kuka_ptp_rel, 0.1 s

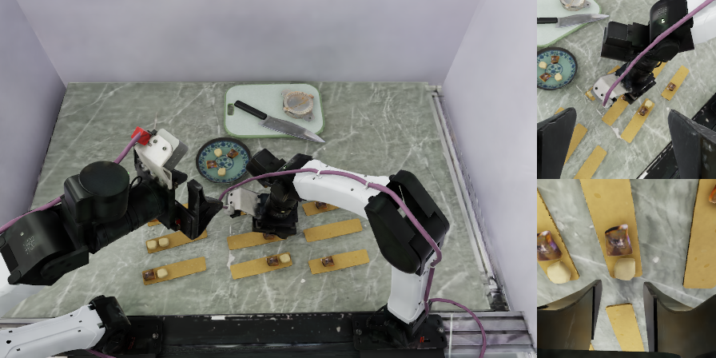R joints 45 107 72 -46 -10 -45, 241 -56 39, -2 23 -97, 100 1 -1, 40. L joints -54 47 69 -41 -9 -11, 167 99 351, 67 -67 -32, -67 -73 14, 88. Camera -179 6 955, 52 -3 -85, -2 -100 3

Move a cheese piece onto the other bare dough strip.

R: PTP_REL {A1 0.06, A2 0.24, A3 -0.31, A4 0.52, A5 0.00, A6 -0.30}
R: GRIP(39.6)
